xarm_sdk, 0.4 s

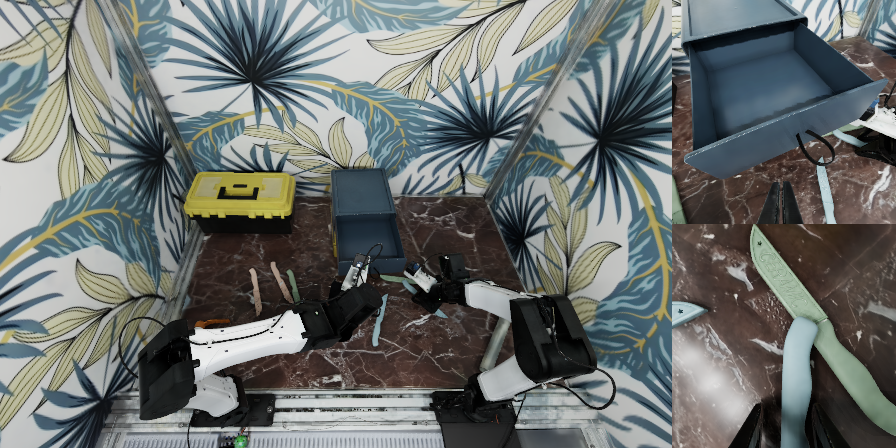R 304 -218 14, 33 34 -88, 71 -70 0, 34. L 257 -12 211, 82 -30 -49, -35 -94 -1, 4. Camera -105 59 902, 62 -2 -78, -1 -100 1
right.set_servo_cartesian([304.0, -217.8, 14.2, -179.7, -28.6, 45.4])
right.set_gripper_position(306)
left.set_servo_cartesian([256.8, -11.6, 210.8, -178.4, -60.8, -22.0])
left.set_gripper_position(33)

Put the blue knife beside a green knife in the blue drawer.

right.set_servo_cartesian([304.8, -220.8, 10.5, -180.0, -27.8, 44.4])
right.set_gripper_position(301)
left.set_servo_cartesian([256.8, -11.7, 210.8, -178.4, -60.8, -22.0])
left.set_gripper_position(35)
